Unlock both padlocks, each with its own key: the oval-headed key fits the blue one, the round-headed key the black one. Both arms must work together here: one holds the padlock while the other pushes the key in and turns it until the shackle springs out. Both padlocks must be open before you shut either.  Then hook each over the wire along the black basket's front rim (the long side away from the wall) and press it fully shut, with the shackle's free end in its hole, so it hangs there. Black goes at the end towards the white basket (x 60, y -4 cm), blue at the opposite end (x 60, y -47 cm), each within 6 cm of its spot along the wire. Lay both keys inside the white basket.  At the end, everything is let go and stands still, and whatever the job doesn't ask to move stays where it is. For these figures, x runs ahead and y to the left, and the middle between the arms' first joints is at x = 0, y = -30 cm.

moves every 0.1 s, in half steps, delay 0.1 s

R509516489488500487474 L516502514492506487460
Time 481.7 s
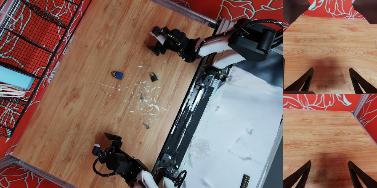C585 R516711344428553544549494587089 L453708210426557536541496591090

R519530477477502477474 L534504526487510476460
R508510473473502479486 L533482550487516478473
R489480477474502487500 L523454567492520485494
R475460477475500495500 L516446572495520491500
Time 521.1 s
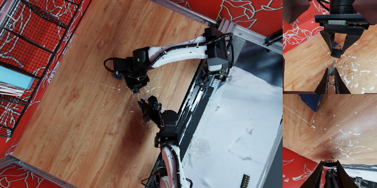C585 R495699274489589457592526530032 L501696261434540564575533557015

hold
hold
hold
R502504502
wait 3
R503500495
R505500489500500498490
R506500483
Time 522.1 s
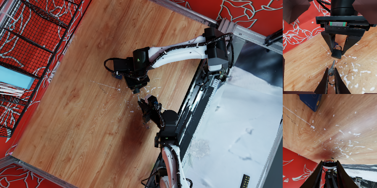C585 R495699274490590457592525530032 L501696261434540564575533557015

R505498481499500496490
R504498485
R501498492
R499498496 L502504502498502500490
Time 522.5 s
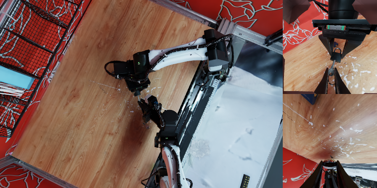C585 R496699271491590456592524531032 L501696261434540564575533557015

L505506503498504498490
L498504500498500500490
L493502495498498502490
L500506498498500500490
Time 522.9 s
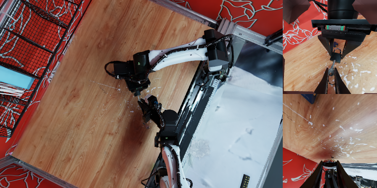C585 R496699271491590456592524530032 L501696261434540564575533557015

L504508501498504498490
R500498498 L500508498498502500490
L495506495496498503490
R499498496 L500508498496500501490
R499498496 L504512501496504499490
L504514501496506499490
L500514498496502501490
R500500498 L495512493496498503490
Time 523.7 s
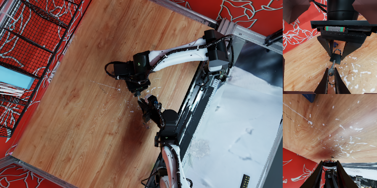C585 R496699270491590457592523530032 L501695261434540564575533558015

L495512493
L497512492
L497512492494500501490
L497512492494500501490
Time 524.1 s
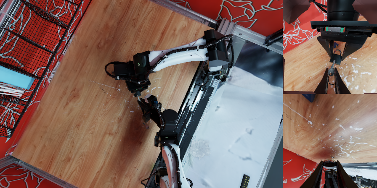C585 R497699270492590457592523530032 L501695261433539563574533558015

L497512492494500501490
L497512492
L499512492
L499512492
L499512492
L499512492
L501512494
L501512494
L501510494
L501510494
L501510494
L499510494
L499510494
L501510494
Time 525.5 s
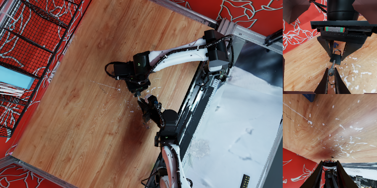C585 R497699270492590457592523530032 L501695261433539563574533558015

L501510496
L499510496
L499510494
L501510494
L501510496
R497500508 L502504498496502499490
R494500515 L504500497498502498490
R494500517500502502490 L506500499
R494500517 L504500499
R491498523
R492498527501500504490 L502502498
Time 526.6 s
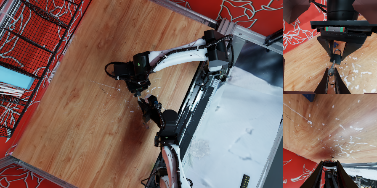C585 R496699271492590457592523531032 L501696261433539563574533558015

R490498530 L504506497
R493498521 L504506497
R496498513 L503494506
R501502508 L501464524516502498490
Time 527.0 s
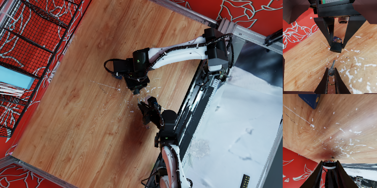C585 R495699273490589456592525530032 L501702257433545559574539554015

R501504508 L500450532524502499490
R501504508 L501448534524502499490
R501504508 L503446536526502498490
R501504508 L503446536526502498490
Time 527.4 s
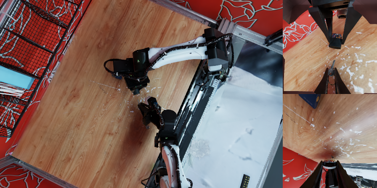C585 R495699273490589456592525530032 L501703256434547558575541552015

R501504508 L503446534526502498490
R501504508 L500452528522502499490
R501504508 L500464518516500500490
R501504508 L499480510510500501490
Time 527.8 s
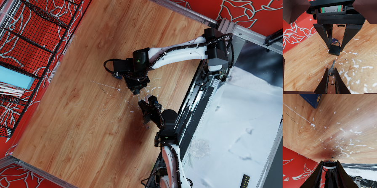C585 R495699273490589456592526531032 L501699260435543562576536555015

R501504506 L499492504
R501504504
R503504504 L500504498
R502504502 L499504496
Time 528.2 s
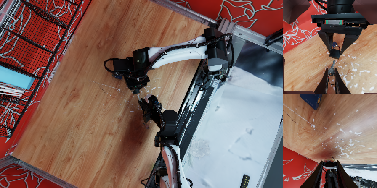C585 R495699273490589456592526531032 L501696261435540564576533556015

R502504502 L499504496
L499504496
L499504496
L499504496
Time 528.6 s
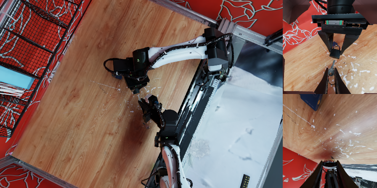C585 R495699274490590457592525531032 L501696261434540564576534556015

L499504496
L499504496
L499504496
L499504496
L500504498
L499504496
L500504498
L499504496
L500504498
L497506496
L493510495496498501490
L493510495
L493510495
L493510495
L493510495
L495510495
L495510497
L495510497
L497510496
L497510496
L500508498
L500506500
hold
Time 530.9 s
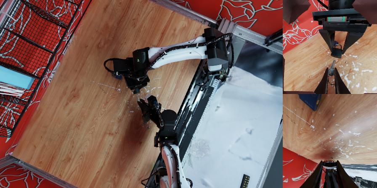C585 R495699274490590457592525531032 L501697260434541563575534556015

hold
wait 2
R501498494 L500492502
R504500487 L500488502504500499490
R506500483500500498490 L500488502
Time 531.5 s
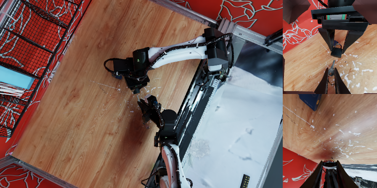C585 R495699274490590457592525531032 L501698260434541563575535556015

R504498483 L500488502
R502494482 L500488502
R500494484 L500488502
R498494488 L503492504504502497490
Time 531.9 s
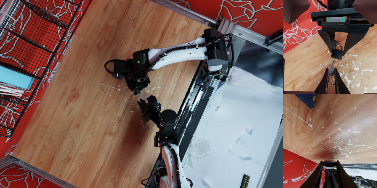C585 R496700272491590457592523530032 L501698260434542563575535556015

R499494492 L505494505
R499494492 L500494502502500500490
R499494492 L496492499502496502490
R497494492 L500496502502500500490
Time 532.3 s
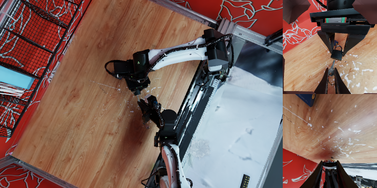C585 R496700272492590457593523530032 L501698260434542563575535556015

R497494496 L507500505502504498490
R496494499 L502498502502500500490
R497494496498498502490 L498496498500496502490
R497494496 L502498502500500500490
R499494496 L507502507501504496490
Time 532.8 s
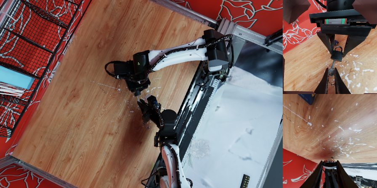C585 R496700271492590457593523530032 L500698260433541562575535556015

R499494496 L509502509501506496490
R499494496 L503502506500502498490
R499494494 L498500500500498500490
R499494494
R499494496
R499496496
R499496496
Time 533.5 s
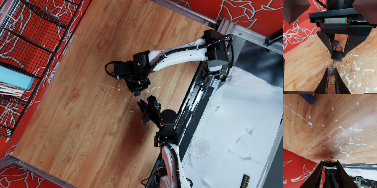C585 R496700271491590457592524530032 L500698260433542562574536557015

R499496496
R500498498
hold
L501498504
L501496504
L501496504
L501496504
L501496504
L501496504
L501496504
L501496504
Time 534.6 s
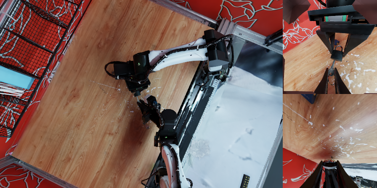C585 R496700271491590457592524530032 L500698260433542561574536557015

L503498504
L503498504
L503498504
L503498504
L502496502
L502498502
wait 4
R499498506 L503494504504502499490
R496498513500502500490 L505492503
R496500515 L505494503504504497490
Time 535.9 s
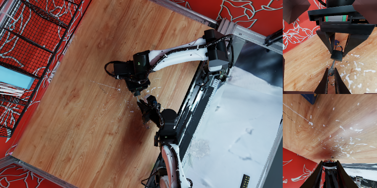C585 R496699271491590457592524530032 L500698260432541561574536557015

R494504517 L502496502
R493504521501500504490 L502496500
R491504521 L504494501
R489504526 L504494499
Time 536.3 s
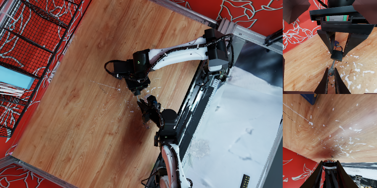C585 R496699272491589455592524531032 L500697261433541562574535557015

R491506521505502503490 L504496497
R492508517506502503490 L502496498
R492510515508504503490 L501494496
R492510517508504503490 L501494496
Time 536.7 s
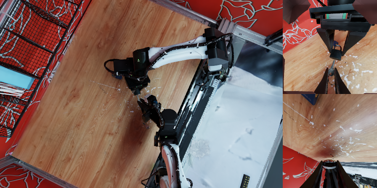C585 R496698272491588454592525531032 L501697261434541563575534557015

R492510517508504503490 L501496496
R492510517508504503490
R492510517508504503490 L500504498
R492510515508504503490 L500504498
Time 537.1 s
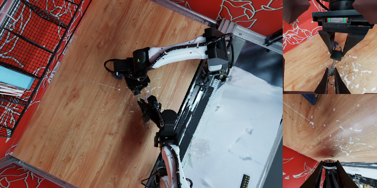C585 R496698272491588454592525531032 L501696261434541563575534557015

R494508515506502501490
R496508513506502501490
R499506510
R499506506
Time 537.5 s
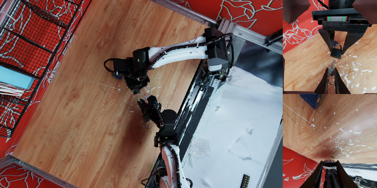C585 R495699273490589456592526531032 L501697261434541563575534556015

R501504504
R502504502
R502504500
R504504499
R504504499
R504504499
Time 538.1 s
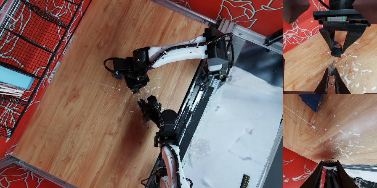C585 R495699274489590457592526531032 L501697261434541563575534556015

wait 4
R501500492 L502500500
R504498485498500498490 L502502502500502500490
R505498481
R507498479
R507498479
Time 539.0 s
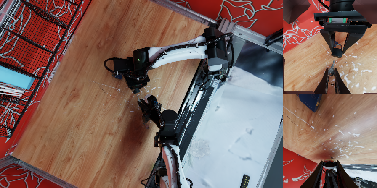C585 R495700274490590457592525530032 L501697261434541563575534556015

R505496479
R504494483498500498490 L502502502
R502494486 L502502502
R502494488 L500502500
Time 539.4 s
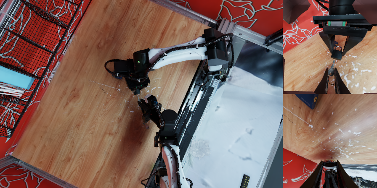C585 R496700273491590457592524530032 L501697261435542563576534556015

R502492486 L498502498
R502494486 L500504500
R502494488 L502508500
R501492490 L502508498
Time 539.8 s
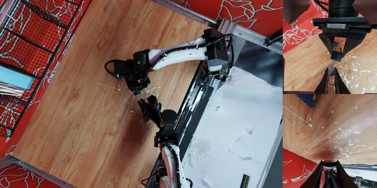C585 R496700272491590457592524530032 L501696261435541564576533556015

R501492490 L497508496
R501492490 L500510498
R501494492 L502512498496502499490
R499492496 L502512498496500501490
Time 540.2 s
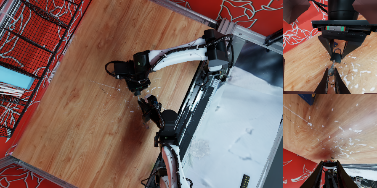C585 R496700271491590457592524530032 L501696261435541564576533556015

R500494498 L499512496
R500494498 L499512496
R500494498 L499514496
R500494498 L499514496
R500494498 L499512496
